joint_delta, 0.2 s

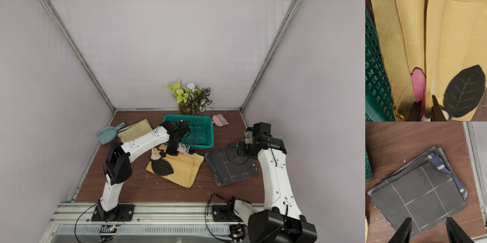R joints -18 70 67 -66 -1 -2, 253 -382 179, 35 -9 -93, -26 -97 0, 45. L joints -48 124 111 -76 -1 58, 291 -7 96, 2 -1 -100, -96 26 -2, 9. Camera -54 -64 798, 65 1 -76, 0 -100 -1

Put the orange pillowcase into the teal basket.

R500500500500500500501 L427555681419433348491
